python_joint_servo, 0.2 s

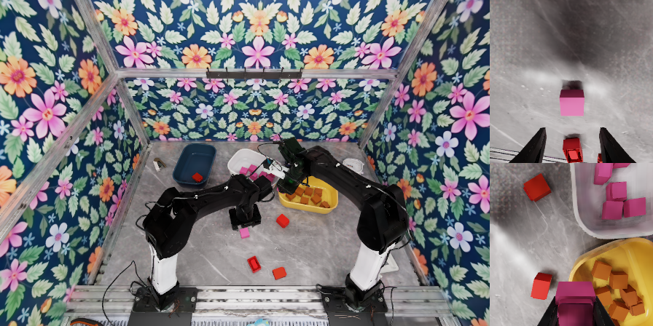R joints 30 103 89 -58 -3 -26, 354 -100 143, 23 19 -95, 81 -58 8, 31. L joints -47 107 80 -63 1 -63, 228 49 74, -2 0 -100, 26 -97 -1, 56. Camera -152 50 875, 65 0 -76, 0 -100 0
right.servo_j([0.519, 1.804, 1.562, -1.007, -0.061, -0.447])
right.gripper.move(0.031)
left.servo_j([-0.821, 1.870, 1.398, -1.099, 0.019, -1.107])
left.gripper.move(0.056)

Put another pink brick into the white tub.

right.servo_j([0.524, 1.947, 1.707, -0.957, -0.024, -0.444])
right.gripper.move(0.000)
left.servo_j([-0.831, 1.852, 1.345, -1.039, 0.004, -1.143])
